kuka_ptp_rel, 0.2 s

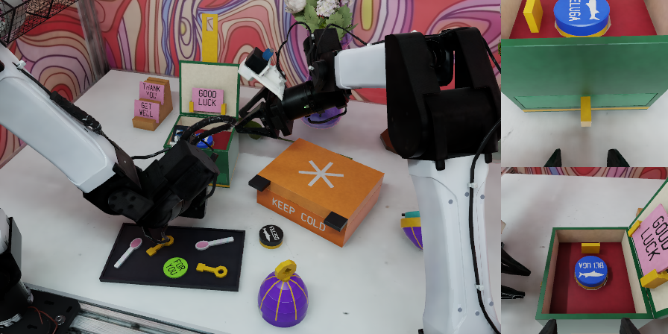R joints 27 126 97 -27 -57 -50, 393 53 132, -10 89 -44, 99 11 0, 44. L joints -54 91 29 10 -46 -41, 283 126 39, 83 10 -56, 11 -99 -2, 29. Camera -243 -130 566, 74 20 -64, 26 -97 0

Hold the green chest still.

R: GRIP(44.5)
L: PTP_REL {A1 0.02, A2 0.03, A3 0.04, A4 -0.19, A5 0.01, A6 -0.09}
L: GRIP(28.2)
